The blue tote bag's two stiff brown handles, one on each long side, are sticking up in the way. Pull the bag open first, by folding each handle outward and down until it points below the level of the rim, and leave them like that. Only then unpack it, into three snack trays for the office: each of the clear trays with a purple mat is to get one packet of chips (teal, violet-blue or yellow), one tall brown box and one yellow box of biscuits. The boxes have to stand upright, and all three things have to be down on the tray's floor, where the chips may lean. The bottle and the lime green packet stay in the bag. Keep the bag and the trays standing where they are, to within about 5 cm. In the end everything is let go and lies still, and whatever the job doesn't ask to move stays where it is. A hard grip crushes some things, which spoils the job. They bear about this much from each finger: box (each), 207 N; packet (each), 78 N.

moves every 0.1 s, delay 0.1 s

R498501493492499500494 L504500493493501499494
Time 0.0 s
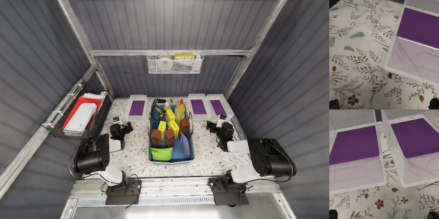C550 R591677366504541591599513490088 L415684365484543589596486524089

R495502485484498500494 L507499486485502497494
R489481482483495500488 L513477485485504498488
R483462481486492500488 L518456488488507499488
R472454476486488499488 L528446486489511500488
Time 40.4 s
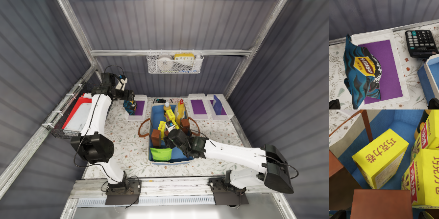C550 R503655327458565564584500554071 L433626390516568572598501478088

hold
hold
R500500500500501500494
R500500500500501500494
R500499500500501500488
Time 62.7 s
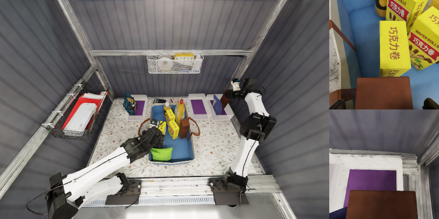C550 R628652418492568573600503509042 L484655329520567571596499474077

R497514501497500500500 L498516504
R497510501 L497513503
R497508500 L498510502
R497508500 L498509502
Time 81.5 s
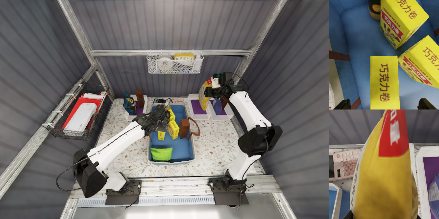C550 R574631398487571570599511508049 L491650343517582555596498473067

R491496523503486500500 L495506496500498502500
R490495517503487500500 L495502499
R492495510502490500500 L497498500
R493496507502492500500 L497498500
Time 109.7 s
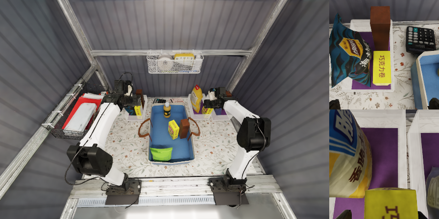C550 R584663400493578562600504506060 L443630380502568573600501497088

hold
hold
R500492491498500500500
R500485481496500500500
R499474473496499500500
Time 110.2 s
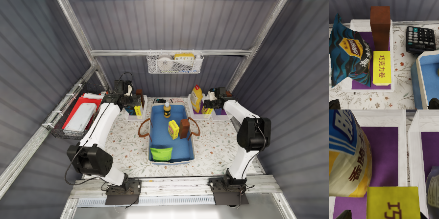C550 R584664399493579561600504506060 L443630380502568573600501497088

R497460470
R495446467502500500506
R492442465503500500506
R487452462
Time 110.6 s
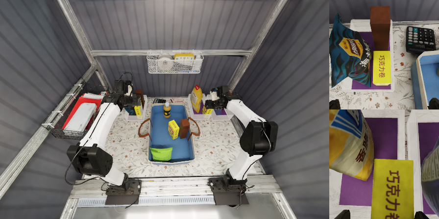C550 R584656391494581558600504506064 L443630380502568573600501497088

R480463460
R482479469
R480490467497501500500
R478496465495501500500
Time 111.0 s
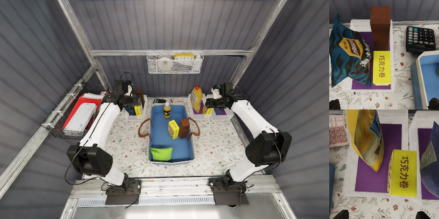C550 R579643383493579561600503508066 L443630380502568573600501497088

R474496461495501500500
R470490460497500500500
R471487460
R472489463499501500500
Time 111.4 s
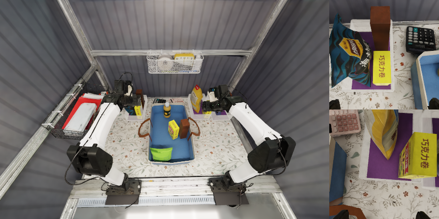C550 R570642374493581558599502510066 L443630380502568573600501497088

R472493463499501500500
R473496463498501500500
R473497463498501500500
R473497464498501500500
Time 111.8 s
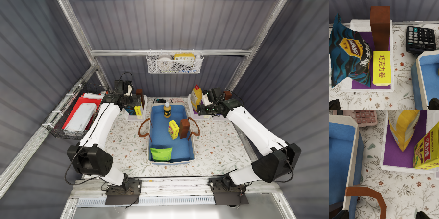C550 R558640364491582557599501514066 L443630380502568573600501497088

R473497464498501500500
R474498463498501500500
R474498463498500500500
R475497464
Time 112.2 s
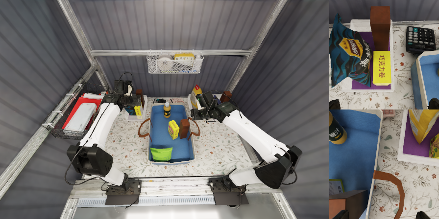C550 R546638354488583555598501519066 L443630380502568573600501497088

R477497466499501500500
R487497475
R491496481500502501500
R492495485
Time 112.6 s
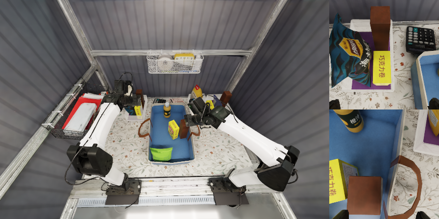C550 R537639346487584553597501522066 L443630380502568573600501497088

R490494485501502501500
R489494485501500501500
R493494490
R497498494
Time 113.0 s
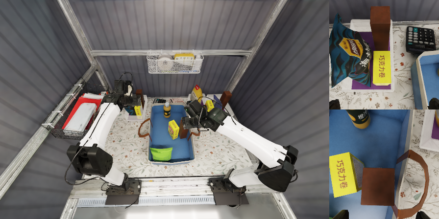C550 R532639342486584552597502524066 L443630380502568573600501497088

R498501496
R498504497
R498507497500501499500
R498509498
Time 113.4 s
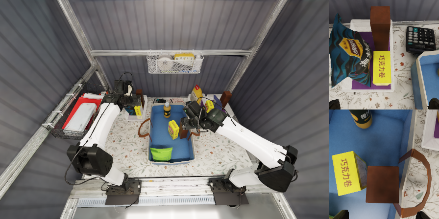C550 R531639341486584553597502523066 L443630380502568573600501497088

R498510498
R499509498
R500506498
R500505499
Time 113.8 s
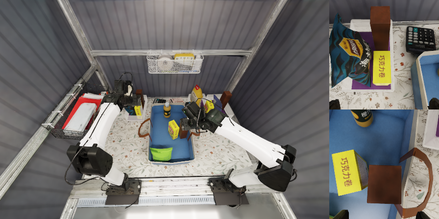C550 R531640340486584552597501524066 L443630380502568573600501497088

R500505499
R501504499
hold
hold
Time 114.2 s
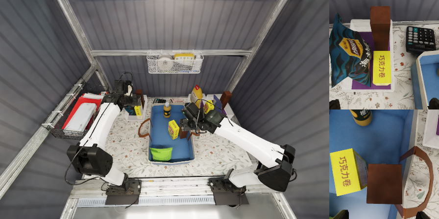C550 R531642340487584552597501523066 L443630380502568573600501497088

hold
hold
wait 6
R499505505501500501500
R497510512502500502500
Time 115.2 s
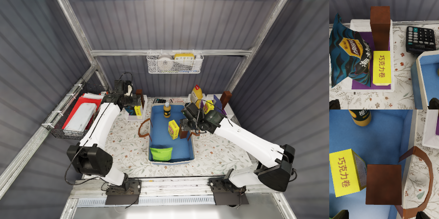C550 R531642340487584553597501522066 L443630380502568573600501497088

R496518517
R495521519
R496518517
R495519514
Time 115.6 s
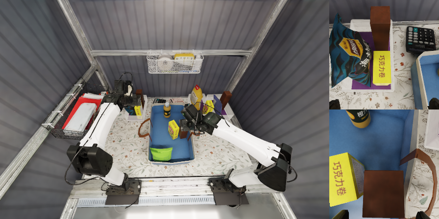C550 R530647343487583554598502521066 L443630380502568573600501497088

R494517512
R495518511
R496517511
R497516509498499499500
